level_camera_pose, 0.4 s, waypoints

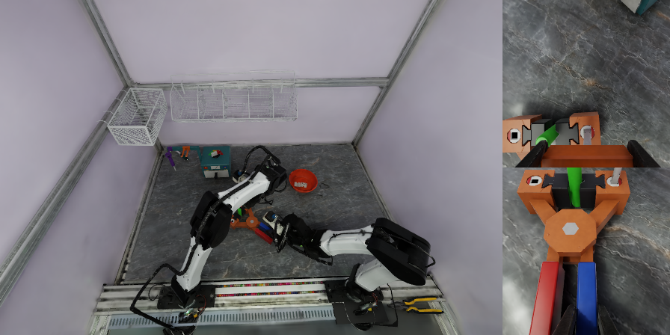R 78 842 336, -62 64 45, 59 1 81, 16. L -21 771 454, -42 86 29, 64 5 77, 66. Camera 873, 0 78 63, 100 0 0
R520710334438564545559501581016 L495693364458586529564505577066

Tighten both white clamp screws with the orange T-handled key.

R520710335437564544557500582000 L495693364466586538580505560050
